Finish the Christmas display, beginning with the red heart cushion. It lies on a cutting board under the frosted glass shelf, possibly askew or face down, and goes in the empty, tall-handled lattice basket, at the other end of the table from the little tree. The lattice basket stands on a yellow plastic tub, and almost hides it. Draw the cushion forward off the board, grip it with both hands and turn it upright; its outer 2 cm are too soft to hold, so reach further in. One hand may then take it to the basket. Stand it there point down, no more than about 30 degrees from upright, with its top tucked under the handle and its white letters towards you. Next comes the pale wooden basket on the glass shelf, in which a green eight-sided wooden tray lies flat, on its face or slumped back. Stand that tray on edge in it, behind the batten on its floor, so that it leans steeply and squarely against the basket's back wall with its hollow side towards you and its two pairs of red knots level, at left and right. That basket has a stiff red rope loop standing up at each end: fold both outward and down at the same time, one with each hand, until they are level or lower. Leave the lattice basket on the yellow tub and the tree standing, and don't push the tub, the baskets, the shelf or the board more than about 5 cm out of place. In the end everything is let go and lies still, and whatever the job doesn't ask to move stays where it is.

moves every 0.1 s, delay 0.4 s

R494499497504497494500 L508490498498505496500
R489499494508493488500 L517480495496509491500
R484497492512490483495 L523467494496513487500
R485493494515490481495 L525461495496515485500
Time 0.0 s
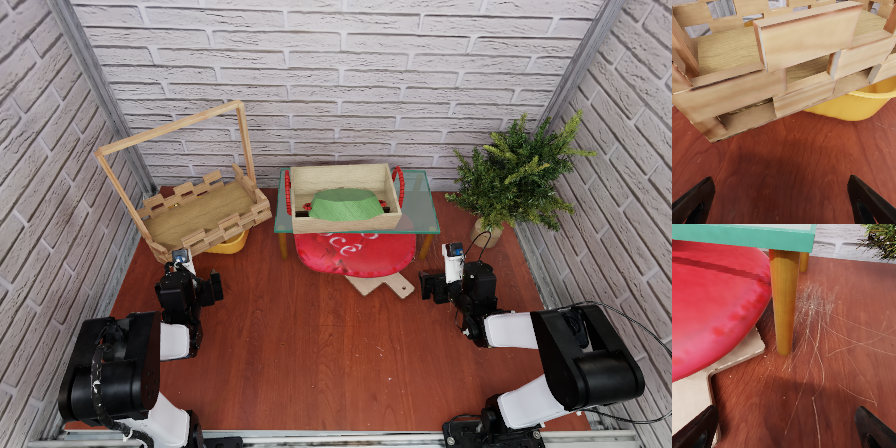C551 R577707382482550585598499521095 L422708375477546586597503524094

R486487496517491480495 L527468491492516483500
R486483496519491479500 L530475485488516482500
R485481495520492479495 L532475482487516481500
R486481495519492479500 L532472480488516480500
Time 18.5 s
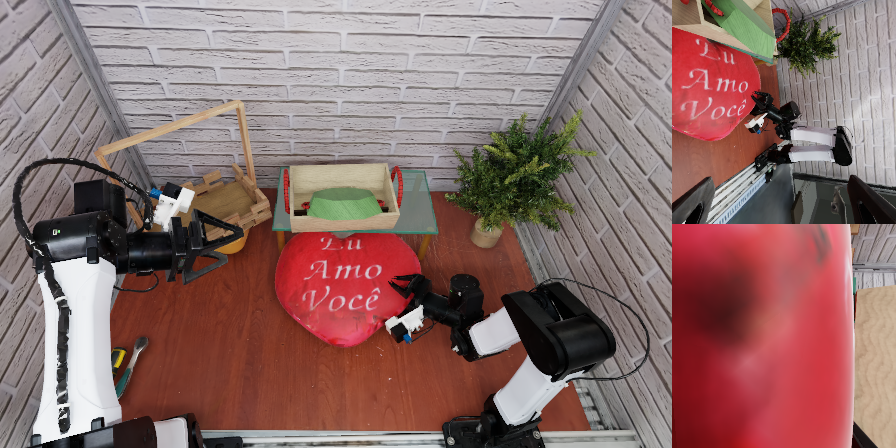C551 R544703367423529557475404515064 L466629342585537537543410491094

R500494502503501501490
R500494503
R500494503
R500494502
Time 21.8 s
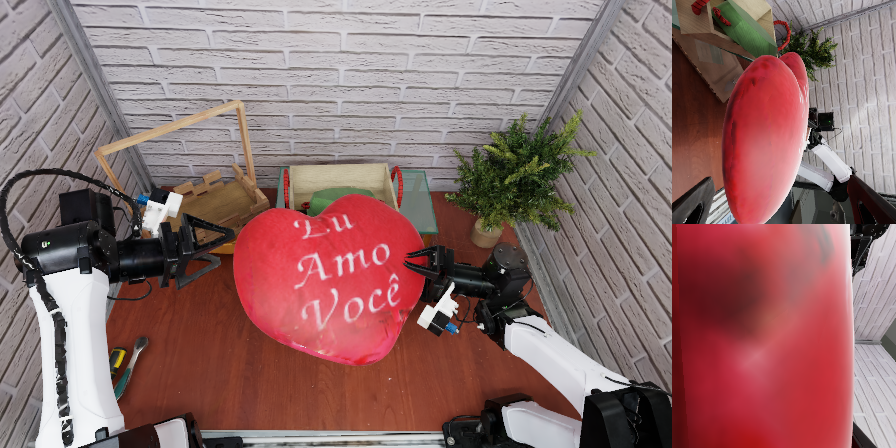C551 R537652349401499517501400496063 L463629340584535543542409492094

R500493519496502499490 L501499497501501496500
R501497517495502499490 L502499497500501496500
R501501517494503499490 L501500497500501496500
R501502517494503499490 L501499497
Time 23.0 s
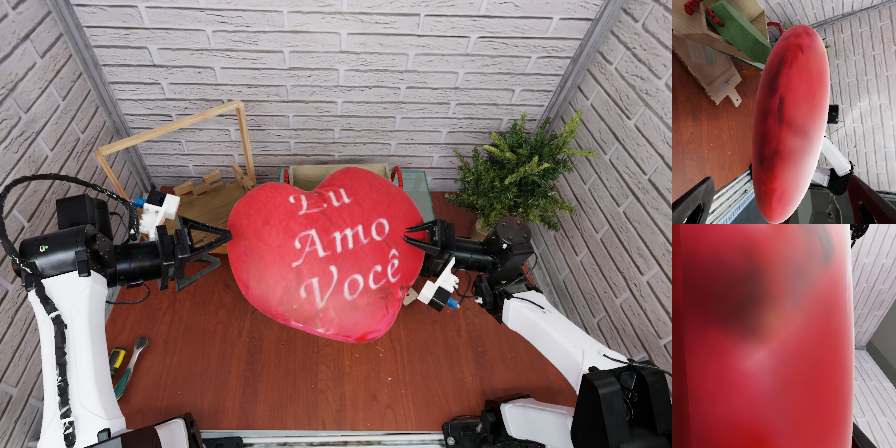C551 R536642355401496513503401490063 L462628340585530543538408490094

R501505508495502499490
R501502505497502500490
R500501503
R500500502
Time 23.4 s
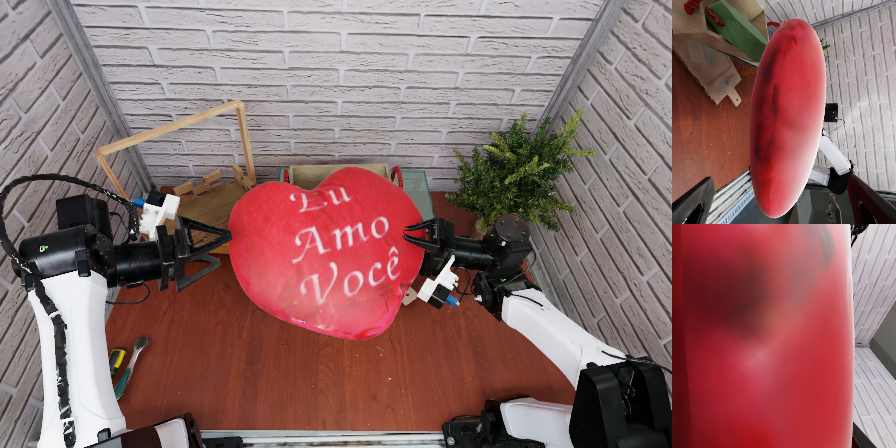C551 R536643357401497514502400493063 L462628340585530543538408490094

hold
hold
hold
hold
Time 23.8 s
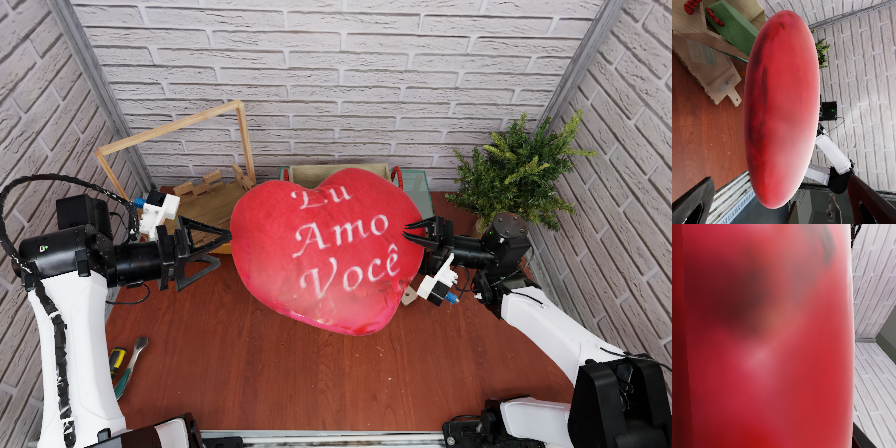C551 R536644358401498516502400497063 L462628340585530543538408490094

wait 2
L508504508
L516508515501500501500
L523511521502500502492
L522507526503498503492
L515503527504496503500
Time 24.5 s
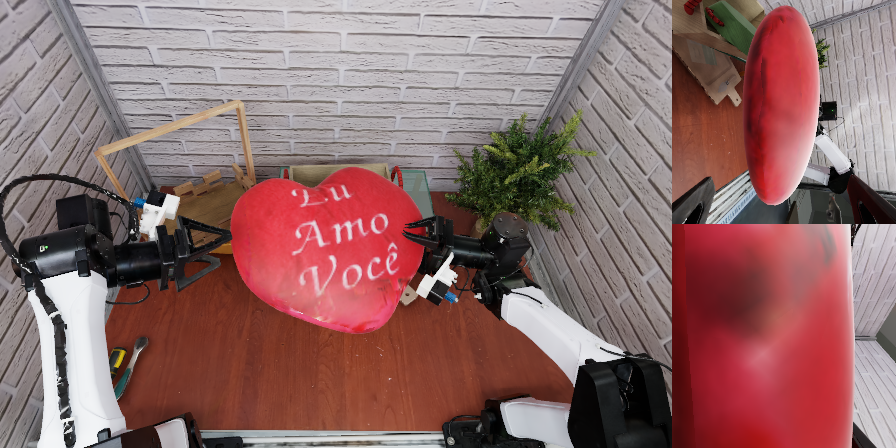C551 R536644358401498517502400497063 L462628340585530543538408490094

L511501526504495502493
L509500523504495502493
L510499518504495502500
L508498515504496501500
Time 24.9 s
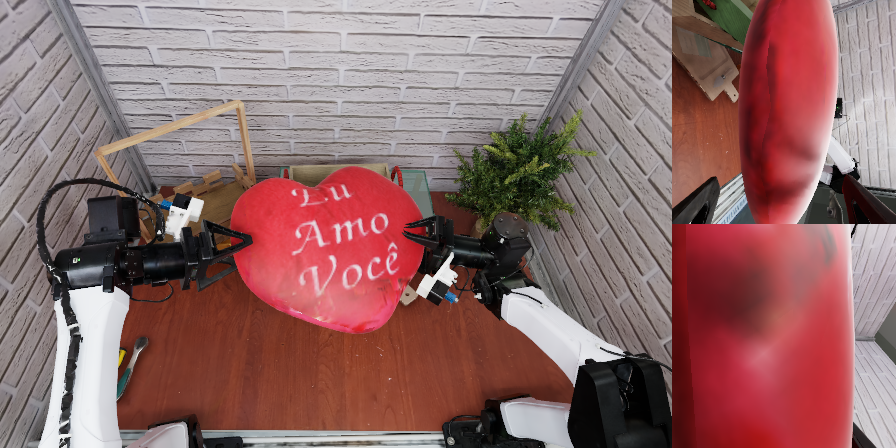C551 R536643358401497517502400496063 L470633342587531539538408490087

L507498513504496501500
L506497513504496501500
L507497512504497501500
L507498511503497502500
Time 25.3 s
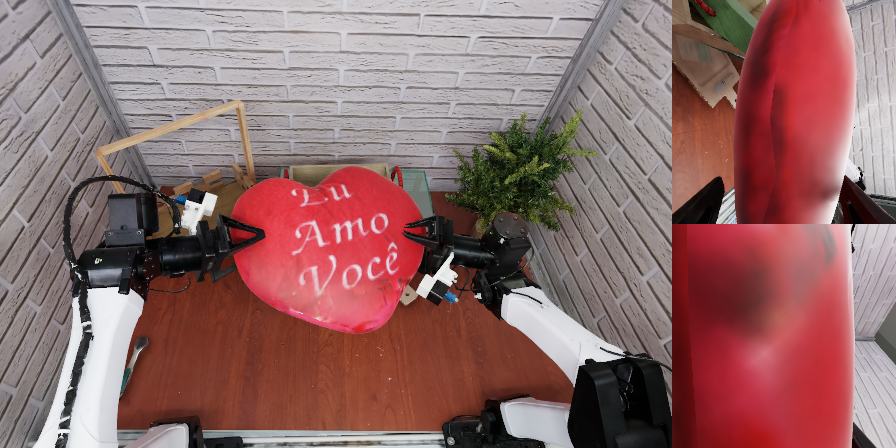C551 R536643358401497517502400496062 L474635347586532540538408491081

L505499510503497502500
L503500509503497501500
L501500508502497501500
L500499507502497501500
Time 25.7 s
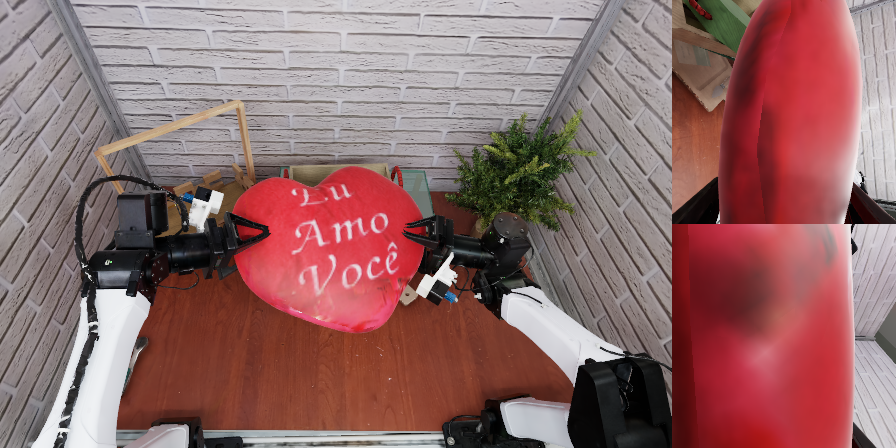C551 R536643358401497517502400496062 L477635349586532541538408491081

L500498506502498502500
L500498506502498502500
L500498506503498502500
L500498505502498501500
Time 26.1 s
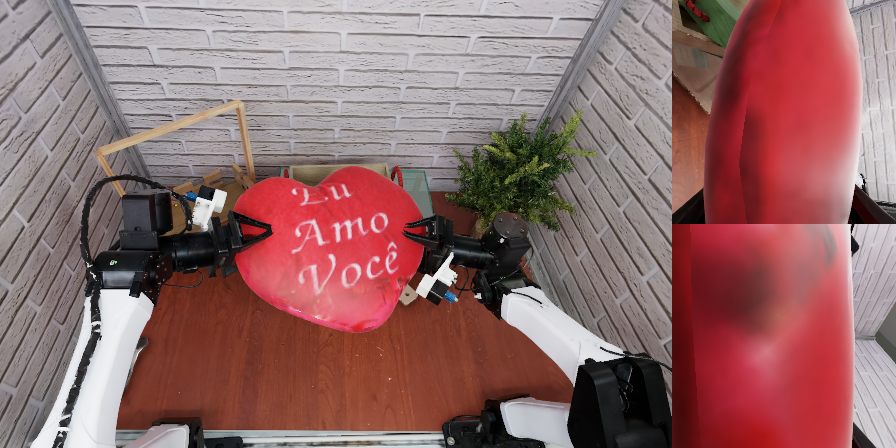C551 R536644359401497517502400496062 L478636350585531541538408490081

L500498504
L499498503
L499499502
hold
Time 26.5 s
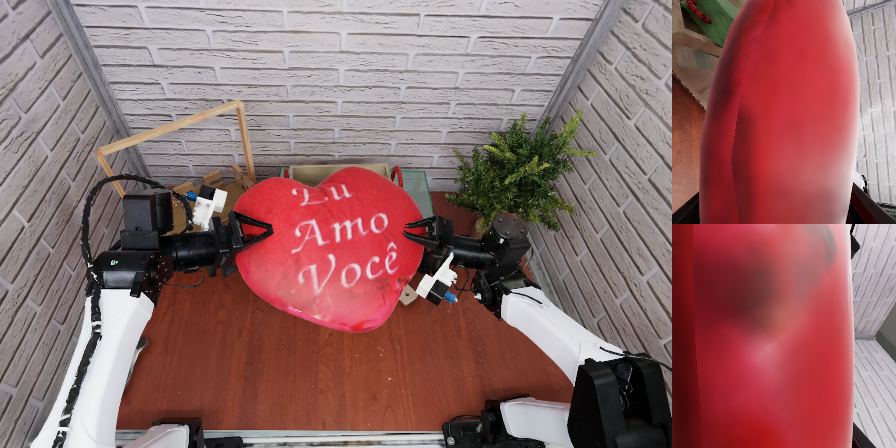C551 R536644359401498517502400496062 L478636350585532542539409490081

hold
hold
hold
hold
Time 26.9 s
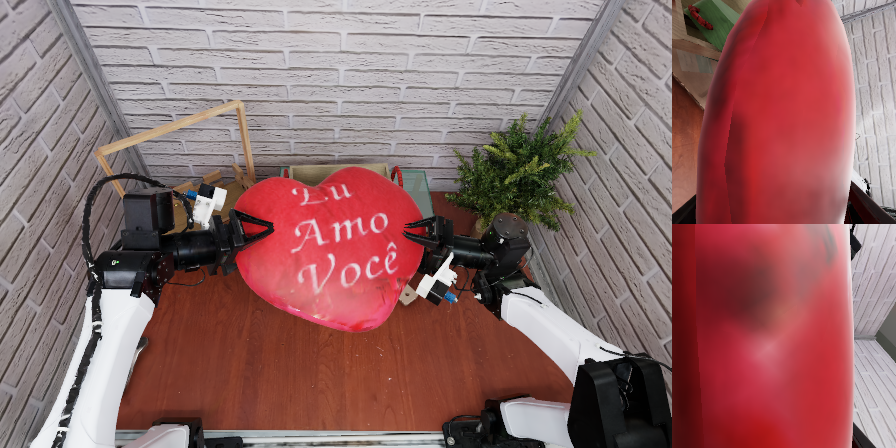C551 R536644359401498517502400496062 L478636351584532544540409490081

hold
L501499499500501500460
L501500499500501500460
L500501499500500500460
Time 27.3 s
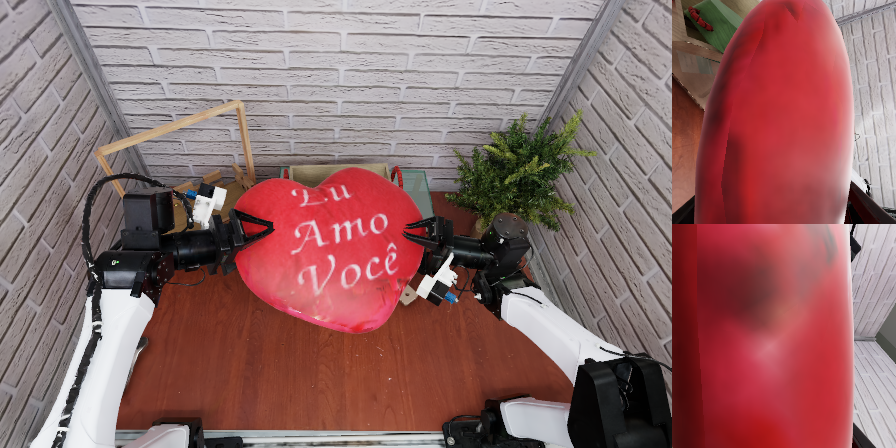C551 R536644358401498516502400496062 L478636351584532544540409490081

L501500499500500500460
L501500499500501500460
hold
R493486512509500501490 L493487508508500501490
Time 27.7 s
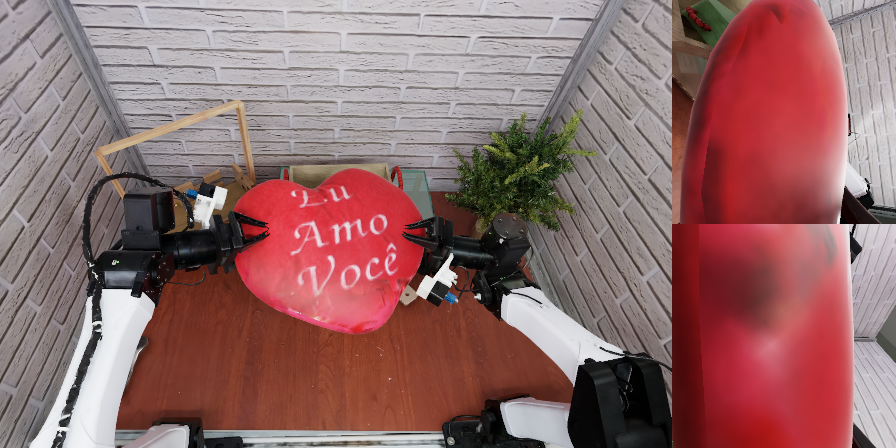C551 R536644358401498516502400497062 L478635351584532544540409489065

R486473523517500502490 L486475515516500502490
R480460534524500503490 L480463522524500502490
R477454537529501503490 L478456524529500503490
R477452536531502504490 L478454524531501504490
R477453535532502505490 L478452524531501505490
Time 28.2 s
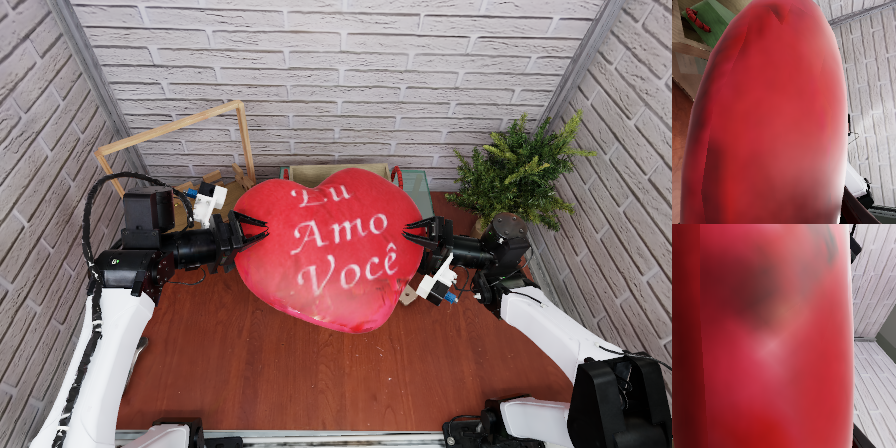C551 R535643359401497516502400495062 L477634352584531544540409488065

R476455535531502506490 L477453524531501506490
R476456534531502506490 L477453523531501506490
R475457532531502507490 L476453521531501507490
R475457531531503507490 L477453520531501507490
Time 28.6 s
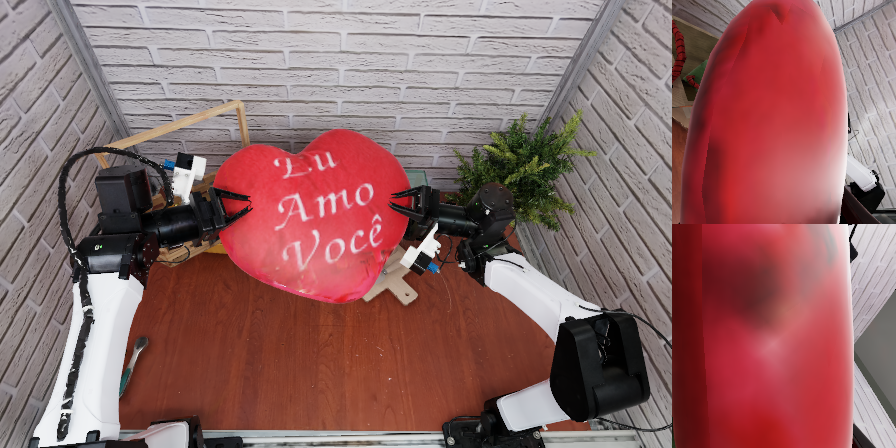C551 R528631370401491512505404472062 L470623360582522552543416468065

R475459530531503508490 L476453519531501508490
R475461529531503509490 L476454518531501508490
R474465529530503510490 L476456517531501509490
R473468528529502510490 L476458515530501509490
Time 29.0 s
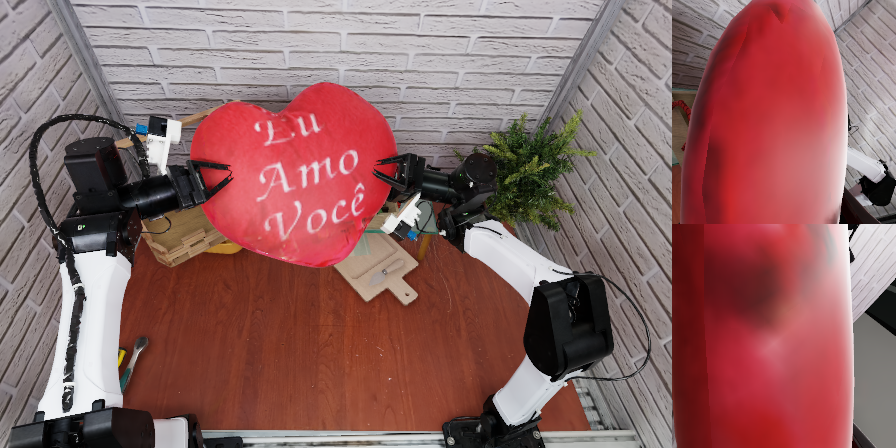C551 R520619381402483507511416447062 L462611368581511557547430446065

R473471526528502511490 L477459513529500510490
R473473525528502511490 L477461511529500510490
R482483516519502508490 L485471505520500507490
R491493508511502505490 L492482500512501504490
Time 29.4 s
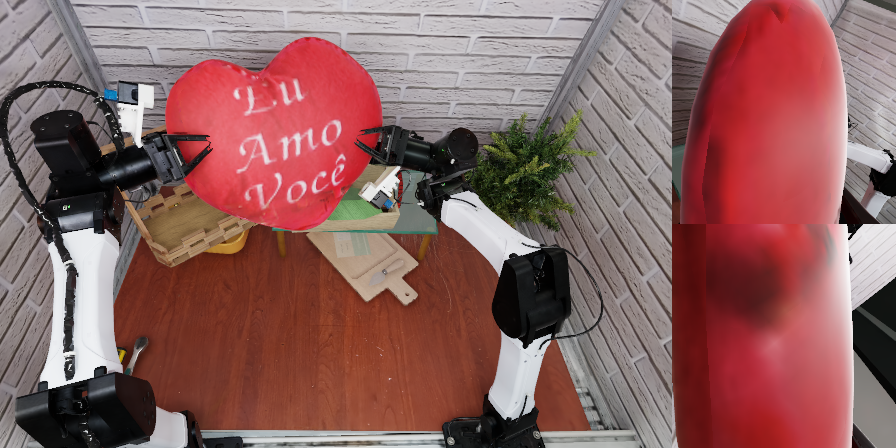C551 R511607391403474501517436425062 L454599376581500559552452429065

R497500504504502502490 L497490498505501501490
R498500503 L499491497
R498501504 L498492497
R497502505 L498494498
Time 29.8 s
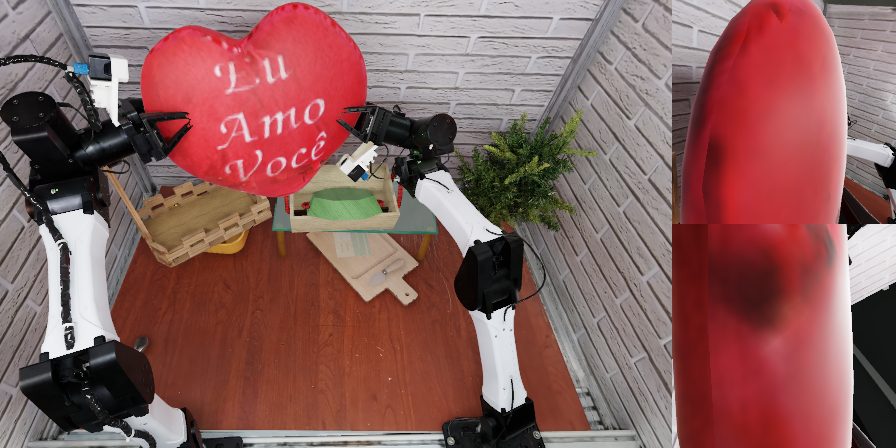C551 R504600398406466493522459412062 L448591380581493558555476420065

R497503506 L498495499
R497505507 L498496500
R498506507497501500490 L499498500
R499506507497501500490
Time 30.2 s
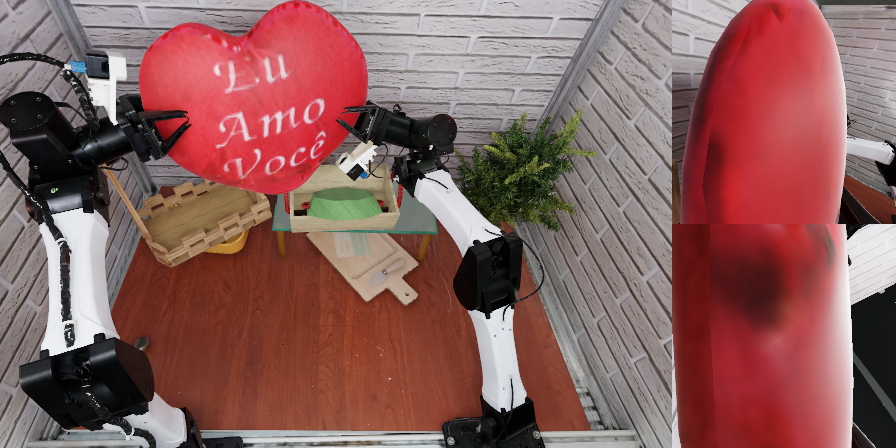C551 R504599397407465492522463410062 L448589380582492557555480419065

R499506506
R499505506
R499505506
R499505505
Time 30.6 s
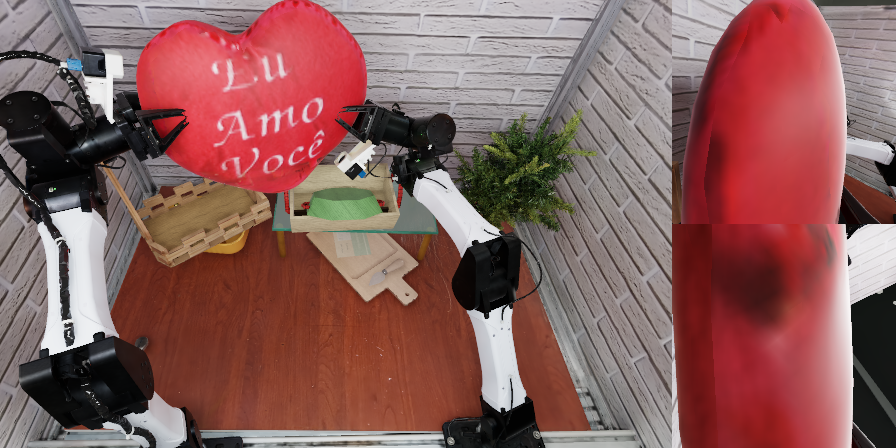C551 R503598397407465492522463410062 L447589379582492557554481418065

R499505505 L501499499
R499504504 L502499499
R499504504 L502499499
R499503503
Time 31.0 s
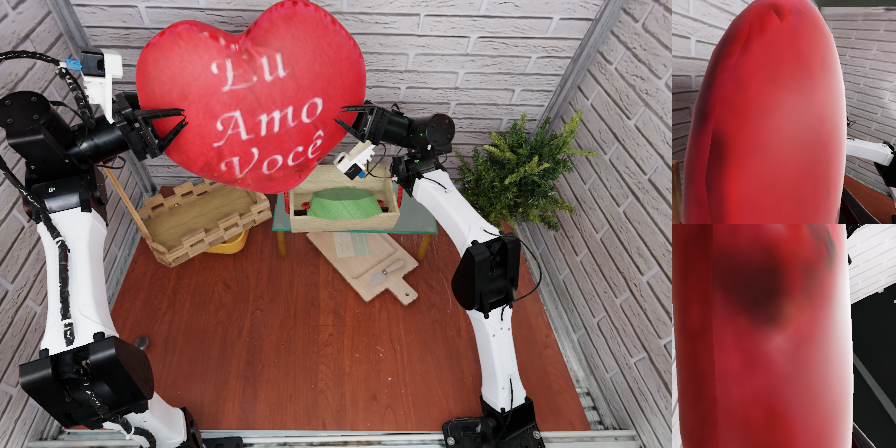C551 R503598397407464492522463410061 L447589379582492557555480419065

R499503503
R500503502
R500502502 L500499499
R500502502 L500498499
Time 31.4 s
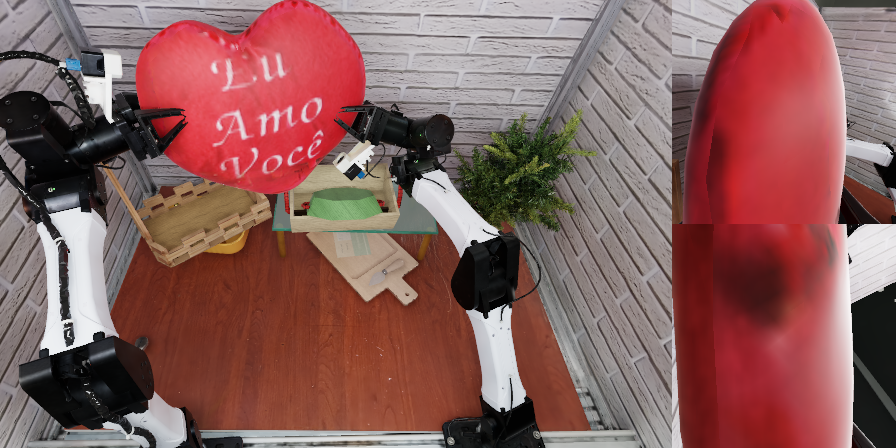C551 R503599397407464492523462410061 L447589380582492557555479419065

R500502502 L501498499
R500502502 L501499499
R500502502 L501498498
R500502502 L501498499
R500501501 L501498498
L501498498
L501498498
L501498498
L501498498
R501501501500501499530 L501498498
R500500501500501499530 L501498498
R501500500500500499525 L501499499
R502493494 L500498499
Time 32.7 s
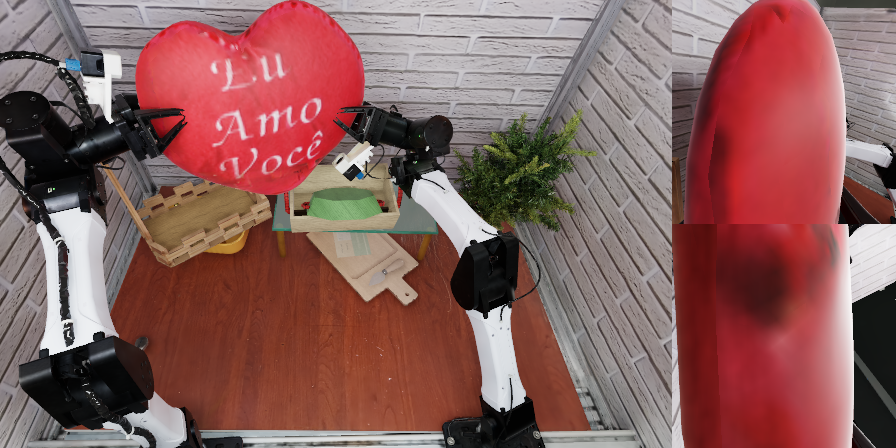C551 R503599398407464492523462410061 L447589380581492557555478419065

R502492493499497500500 L501498499
R502492492 L501498499
R503492492
R505493493
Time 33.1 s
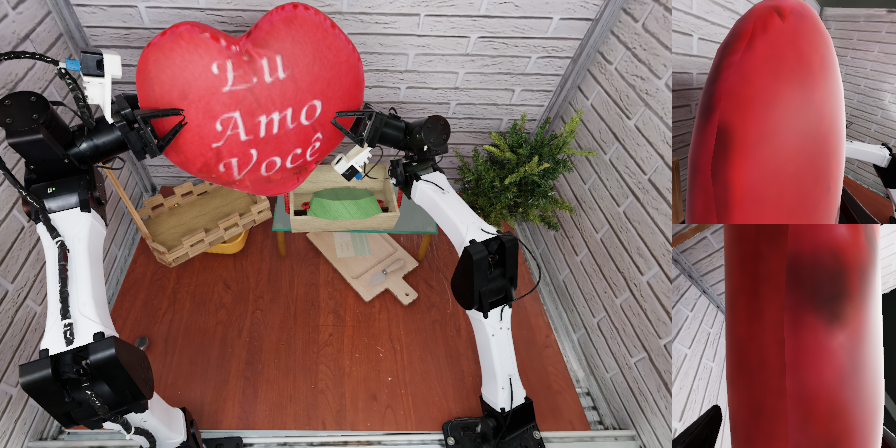C551 R502601400407465495519462409090 L447589380581492557555478419065

R519498494
R532504496
R543511498
R533505493
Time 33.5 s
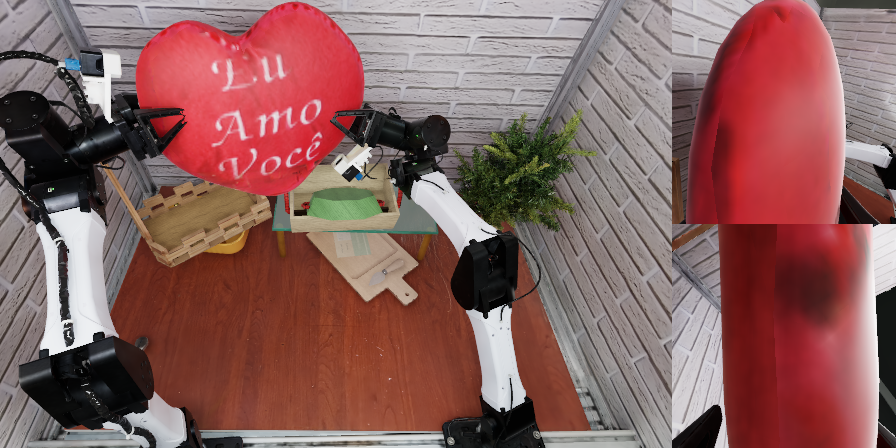C551 R502601400407465494520460411090 L447589380581492558555478419064

R532500487503498501500
R532498482502498501500 L498500502
R527499482 L498501502
R523496485499499501495 L487512504502495501490
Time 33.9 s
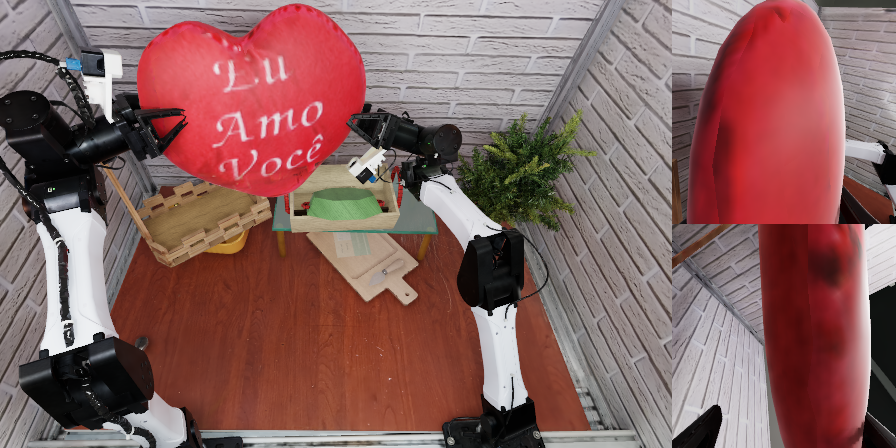C551 R512606404407465497519457412090 L447589379582492557554479419064

R518493486497500501495 L477523506504492501490
R513494488494500502500 L469533509505489502490
R509490488496500502500 L472527510504490501490
R508489491494502503495 L471527511505489502490
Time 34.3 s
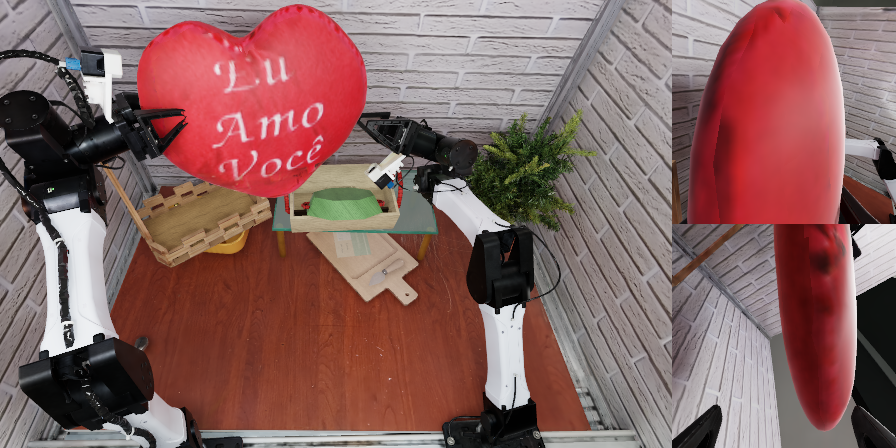C551 R521610405407464499519454413089 L448588379582492556554480418064

R508490494491503503495 L470528509506489502490
R508491497488504504500 L465534509507487503490
R507488497492504504500 L471526509506489502490
R507490499490504504495 L472526508506489502490
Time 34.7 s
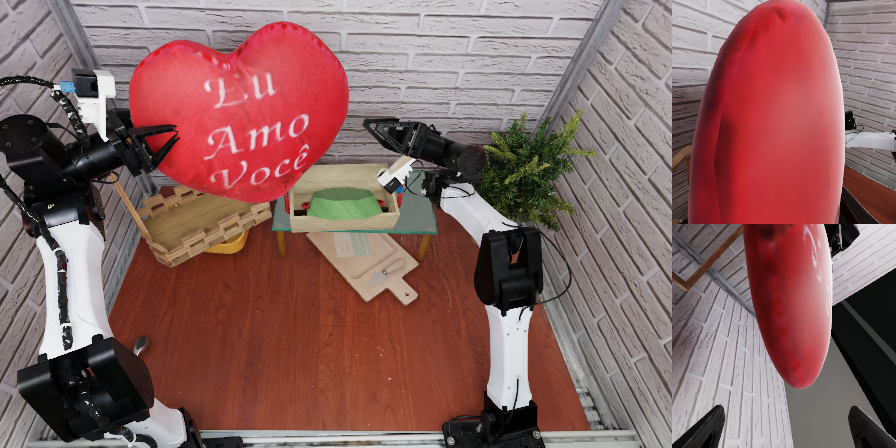C551 R525612405407464503518447417085 L441596379578491561560484421064

R507493500488504504495 L472528507507489503490
R508495501486505504500 L467536507507487503490
R507492499490504504500 L472528507506489501490
R507492498490504504495 L473528506506488502490
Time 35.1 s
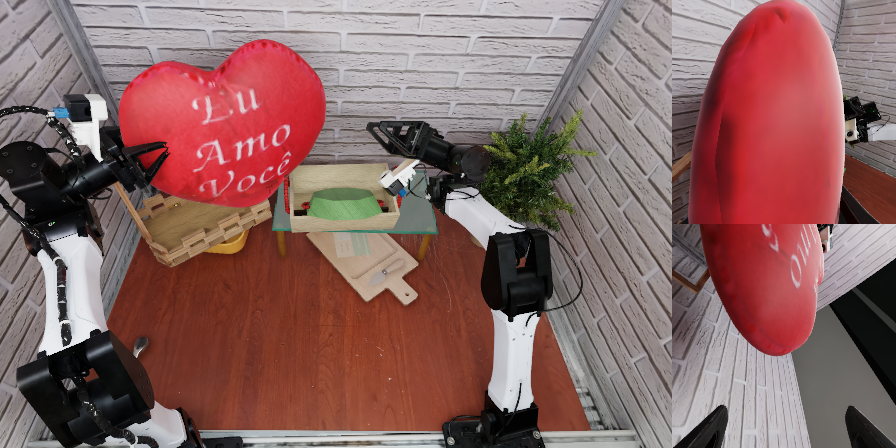C551 R527613405407463509517438423081 L434605380573490567566489426064

R507493498489505504500 L472530506507488502490
R508496498486505504500 L467540506505487502490
R507493497490504504500 L471533507504489501490
R508493497490504504500 L471534508504489501490
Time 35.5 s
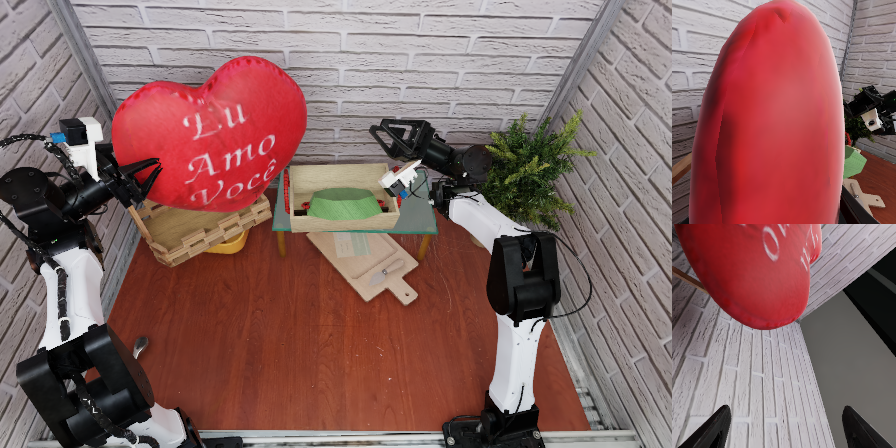C551 R528614407409463518516428432076 L427614381568489573572494431064

R508496497489504504500 L470539508504488501490
R508498497487505504500 L466548508504487501490
R507494496491504504500 L470540508502489500490
R508495496488505505491 L478527508501491499490
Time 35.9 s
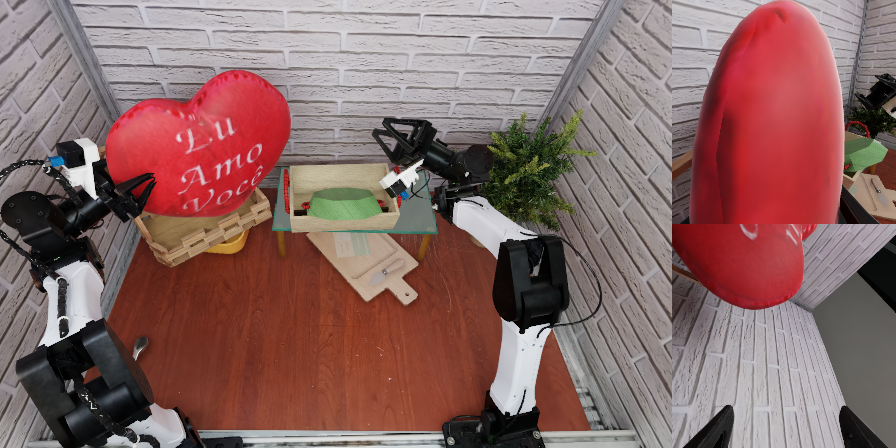C551 R530616409410465526515420442073 L421621380562487577578501437064

R509499497483505505491 L486513506501494499490
R510503497479506506491 L489509505501495499490
R511502497478506507500 L490511505500495498490
R512503496477507508493 L489512505499495497490
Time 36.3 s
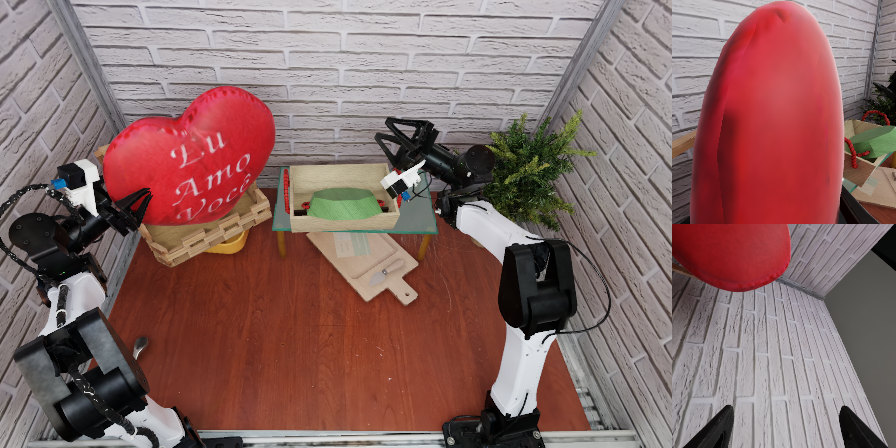C551 R532618410412466534515413453071 L415631381557486581582504443064

R511506497476507509500 L490512505499496497490
R511508496476507509494 L492510505498497497490
R510508496476507509500 L495506503
R509509495476506510493 L499502501
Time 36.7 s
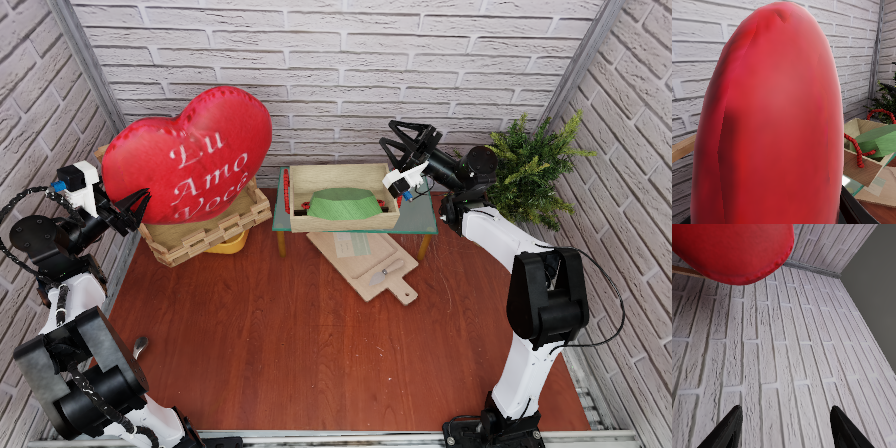C551 R534621411416471546517406471060 L414631381556485582583507445064

R509508494476506511495
R509509493477506511493
R509510493477507512495
R507509491479506512493
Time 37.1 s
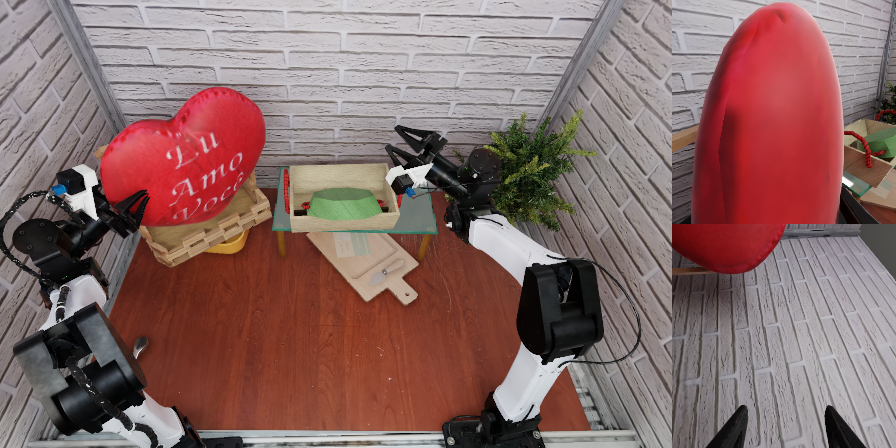C551 R538625412422479560523403495052 L412634382552484584585504448064

R505507491481505511495
R503505490484504510500
R502503490487504509495
R501503489488503509495
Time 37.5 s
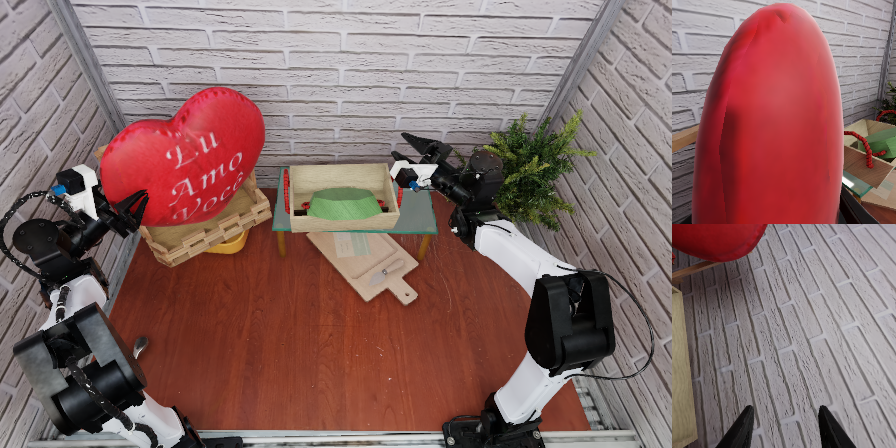C551 R543630412430488570532407516044 L412634382552484584585504448064

R501502489489503509500
R500500489491502508500
R498497489495501506500
R496494489499499504500
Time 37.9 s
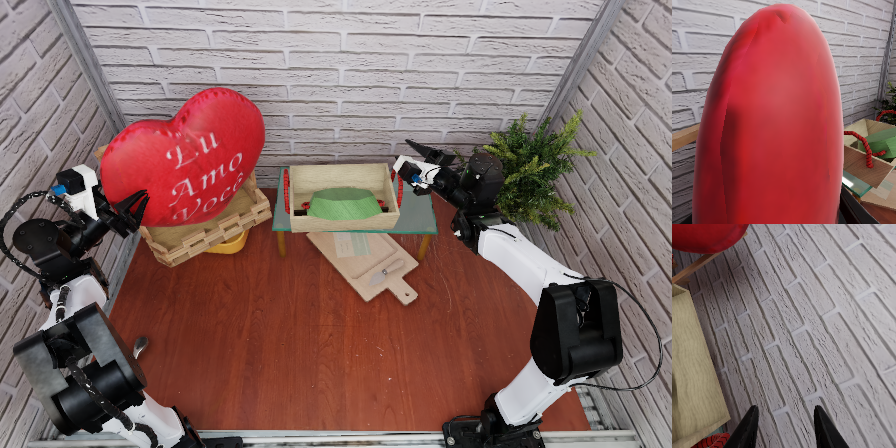C551 R545633412436495576542414530037 L412634382552485584585504448064

R495493489501498502500
R494491488502498502500
R494491488503498501500
R494490488504497501500
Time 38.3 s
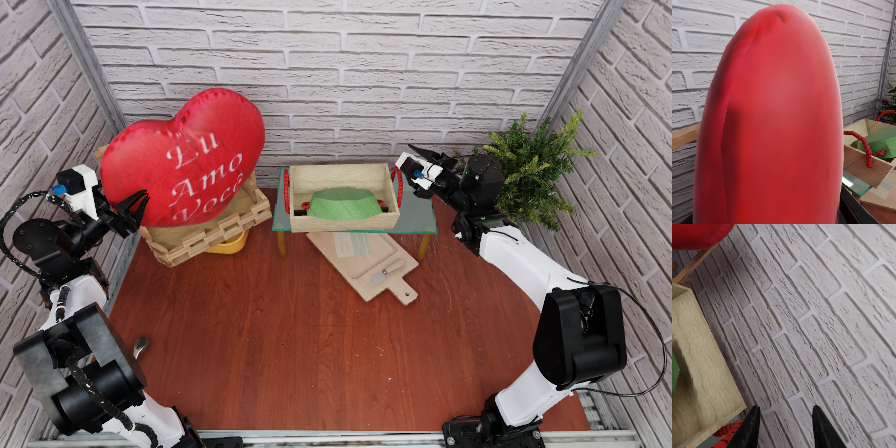C551 R547636412440500580548421537036 L412634382552485584585503448064

R495489490504497501500
R497491494503498501500
R497494497502498501500
R497498498
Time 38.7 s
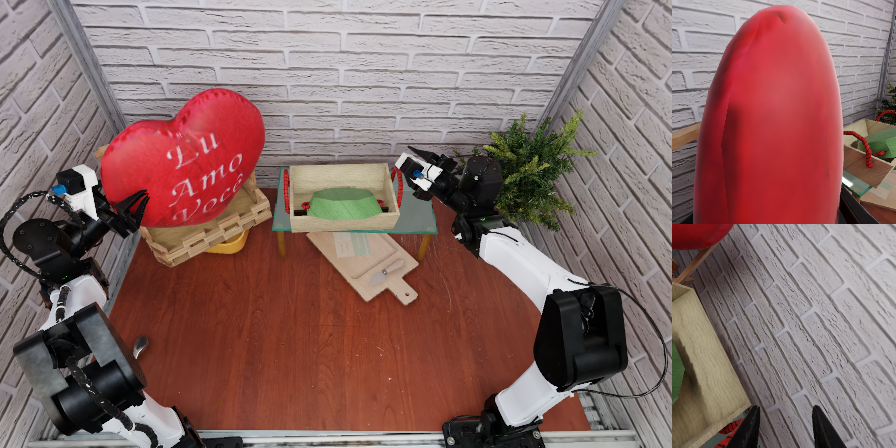C551 R546636411440501580549422538036 L412634382552485584585503448064

R498500499
hold
hold
hold
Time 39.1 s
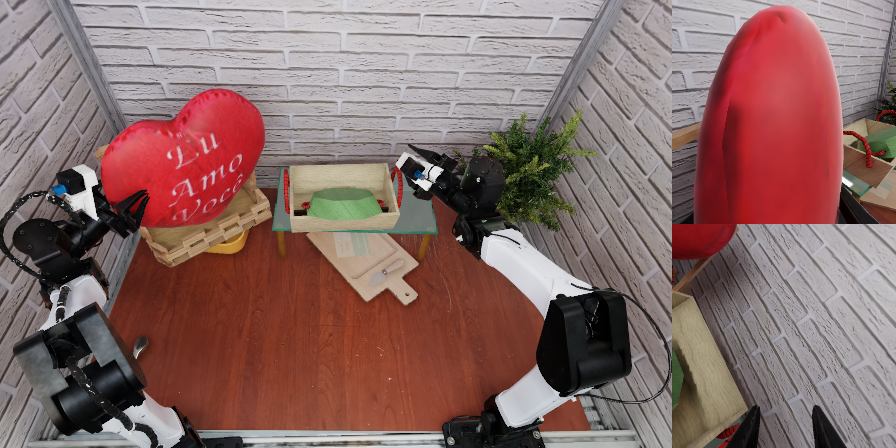C551 R546634409439499579550421537036 L412634382552485584585503448064

hold
hold
L495511504500501500490
L490523508500503499490
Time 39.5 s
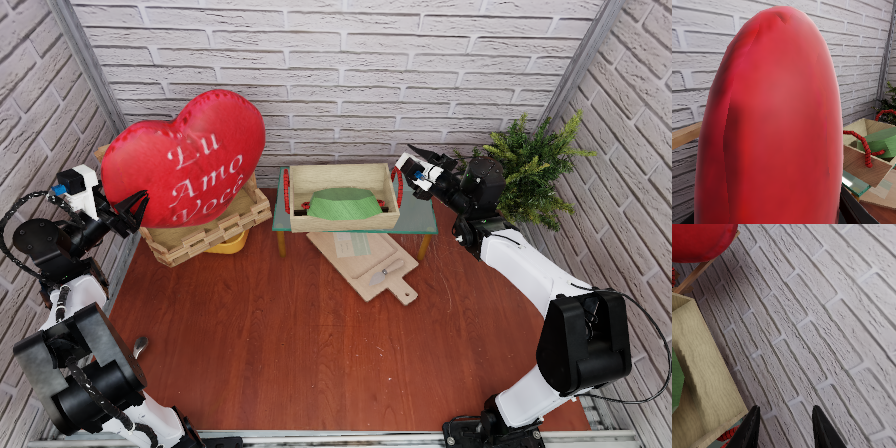C551 R546634409439498579550421537036 L412634382552485584585503448064

L486533513499503498490
L483537515497503496490
L487524509498502497490
L491514506499502498490
L493513505498503498490
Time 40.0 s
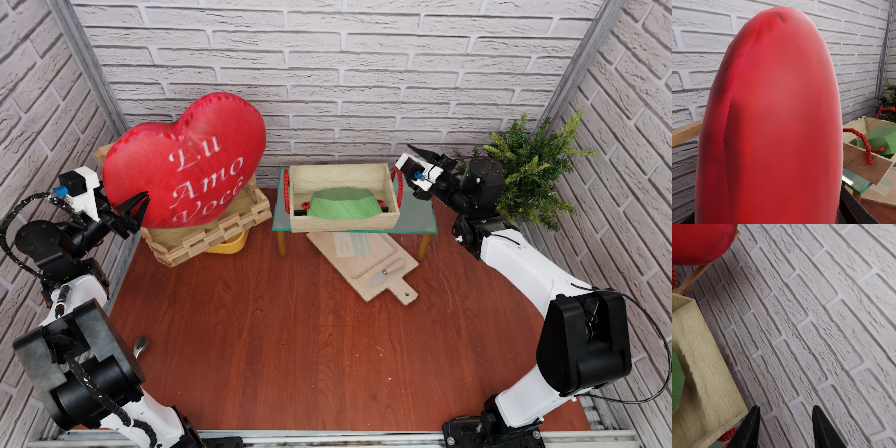C551 R545634409438498579549421537036 L411638383554485583584504446064

L493514507498503497490
L493514507497502496490
L494513506496502496490
L494511505496502496490
